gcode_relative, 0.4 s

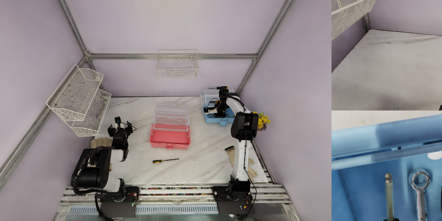R 503 -330 43, 13 4 -99, 99 -8 13, 4. L 376 354 130, 90 35 -25, 33 -94 -11, 92. Camera -110 63 877, 63 -1 -78, -1 -100 1

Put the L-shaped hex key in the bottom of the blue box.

T1 G91 G1 X0.5 Y-0.1 Z-16.8 A0.0 B0.2 C-0.1 S0.0
